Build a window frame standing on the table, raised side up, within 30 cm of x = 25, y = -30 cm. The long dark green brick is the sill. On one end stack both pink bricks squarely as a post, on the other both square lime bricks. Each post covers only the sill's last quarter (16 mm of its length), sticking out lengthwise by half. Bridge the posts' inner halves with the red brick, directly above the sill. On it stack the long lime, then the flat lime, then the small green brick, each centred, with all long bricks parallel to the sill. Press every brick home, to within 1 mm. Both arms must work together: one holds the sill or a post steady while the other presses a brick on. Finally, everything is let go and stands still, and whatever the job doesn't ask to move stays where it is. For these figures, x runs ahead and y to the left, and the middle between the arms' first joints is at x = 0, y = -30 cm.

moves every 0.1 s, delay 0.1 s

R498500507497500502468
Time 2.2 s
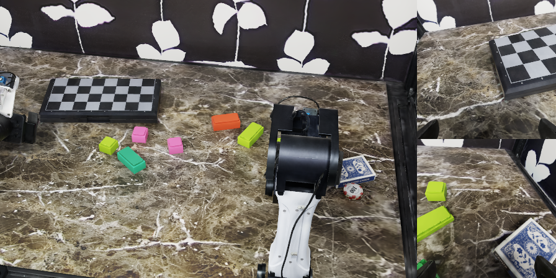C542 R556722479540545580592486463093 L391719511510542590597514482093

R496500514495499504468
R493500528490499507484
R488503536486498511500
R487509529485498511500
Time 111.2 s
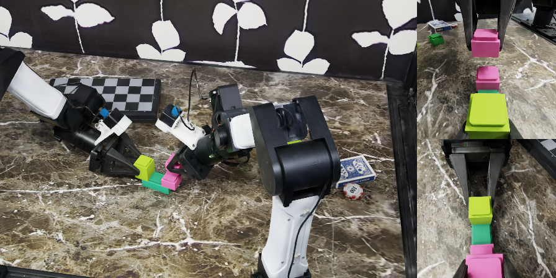C542 R481716468431564534544500590030 L465726475588525459458499409031

R493511500
R494513500
R495511499
R497511498
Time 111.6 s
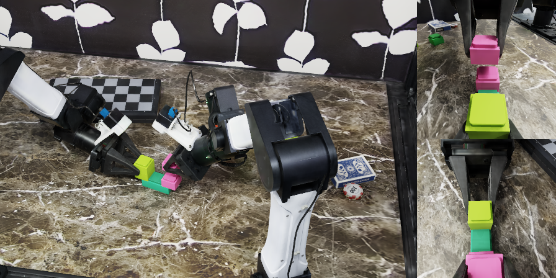C542 R479717469431563534543498590030 L465726475588525459458499409031

R498511497
R500511496
R500510496
R500509496
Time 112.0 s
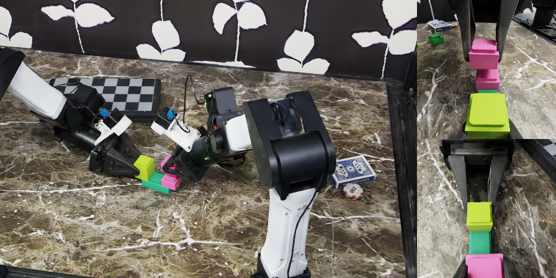C542 R479718469430563534543498590030 L465726475588525459458499409031

R500509496
R500509496
R500507496
R500503498
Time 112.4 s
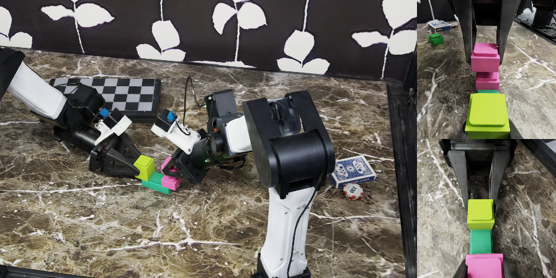C542 R479720468430564534543499590030 L465726475588525459458499409031

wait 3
R499502499
R499504499498500500490
R499506499
R499507500497500499490
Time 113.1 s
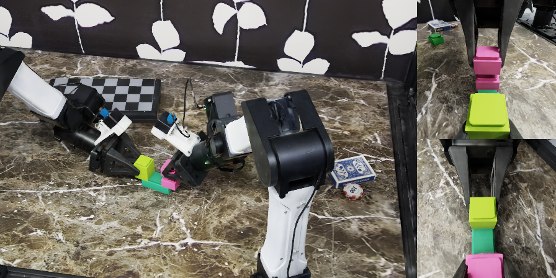C542 R479721468430564533543500590030 L465726475588525459458499409031

R500506500
R500505499498500499490
hold
hold
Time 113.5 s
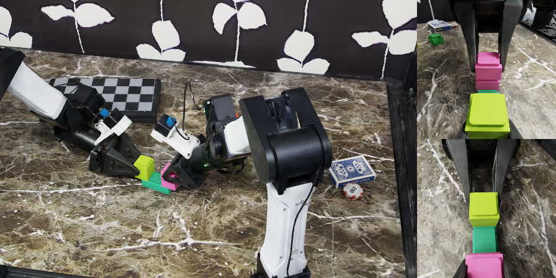C542 R479723468431565532543501590030 L465726475588525459458499409031

hold
hold
R501501501
R501501501
R501501502
R501501502
R501501502
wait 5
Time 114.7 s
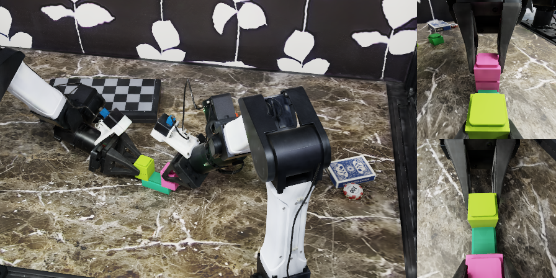C542 R478723468431565531543502590030 L465726475588525459458499409031

hold
hold
hold
hold
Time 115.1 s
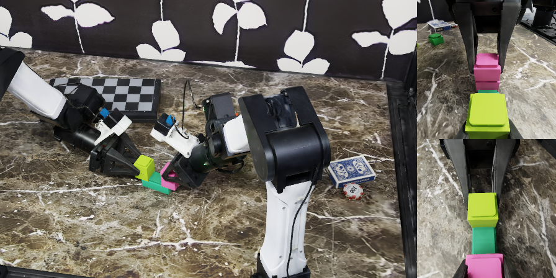C542 R478723468431565531543502590030 L465726475588525459458499409031

R502504498499500499490
R503508496498501498490
R504512494496501498490
R505516492495501497490
R506517491494501497490
R505519490494501496490
R506518490494501496490
R506515491495501496490
R506515491495501496490
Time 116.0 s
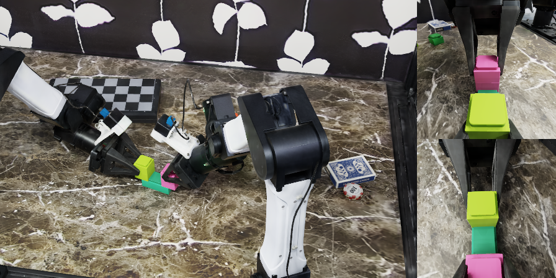C542 R478724468431565530542503591030 L465726475588525459458499409031

R506515491495501497490
R506514491495502497490
R506515491495502496490
R503507495498501498490
R500499500501500500490
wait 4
R501500499500501500540 L500500500500500500514
R501500499500500500540 L500500500500500500514
R500500499501500500538 L500500500500500500513
R497493504503499502508 L501495500
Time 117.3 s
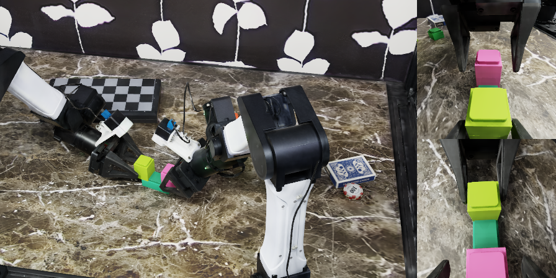C542 R480726467433568529543504590072 L465729475587529461459498409043

R497491505504499502500 L501492499500501497500
R496491505504499502500 L501492499499502496500
R496491505503499502500 L501492499500501497500
R497492505503499502500 L502492500500501496500
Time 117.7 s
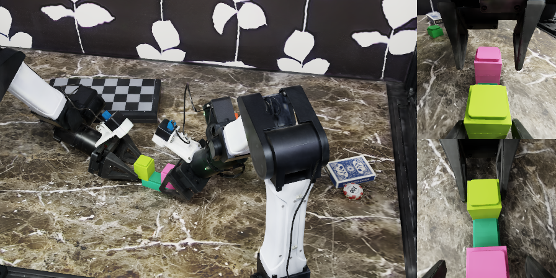C542 R480726467433568530544504590075 L464729475587529460459497409043

R497492504504499504500 L497492502501501497520
R497492503504499506500 L492491505501501497520
R498493501505499509500 L484484508501500498510
R499496498504499510500 L476479511501499499500
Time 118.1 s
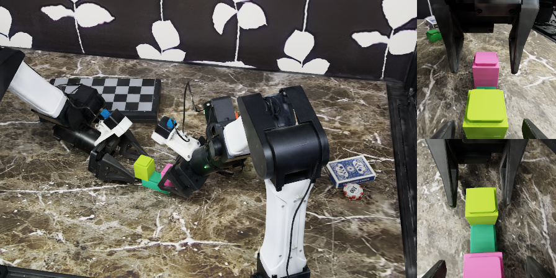C542 R479725468430564532542501591075 L464726476587527459458499409063

R501496498504500510500 L477469508500496501500
R500494500504500511500 L484458503501494503500
R499494500504500510500 L491453499502494503500
R499495500504500511500 L501452504502491505505
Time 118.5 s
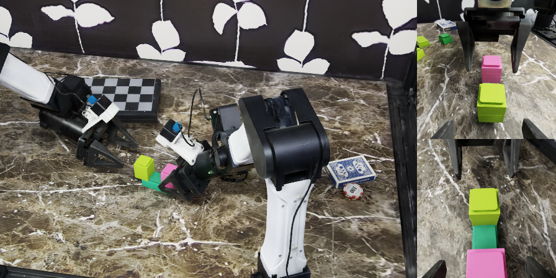C542 R479724468425557535542501591075 L458716479589528464462501407063

R500497499504499512500 L508460509501488508505
R500499499503499509500 L507478509499490508500
R500500499502499509500 L516493517500489508500
R499499499502499509500 L523506525500488508500
